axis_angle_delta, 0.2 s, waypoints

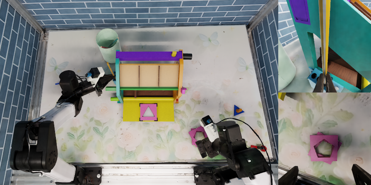R 155 -256 90, 25 12 -96, 43 -90 0, 91. L 428 157 122, 46 -86 -23, -88 -48 0, 5. Camera 154 18 868, 26 2 -97, -1 -100 -2

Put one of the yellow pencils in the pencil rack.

right position: 0.0 0.0 0.0; rotation: 0.09 0.68 -0.73 0.1; gripper: 9.2
left position: 0.0 0.0 -0.3; rotation: 0.35 0.77 0.54 0.3; gripper: 0.0
